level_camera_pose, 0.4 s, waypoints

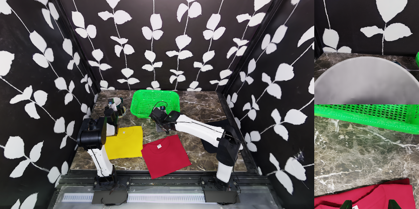R 49 724 417, -4 88 47, 99 -2 11, 41. L -294 745 607, -10 14 99, 99 0 10, 77. Camera 880, 1 77 63, 100 -1 0
R512681354496588547599498511041 L426686402490514599599500510077

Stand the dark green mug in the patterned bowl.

R512681354496588547599498511042 L427697401491514599600500509037
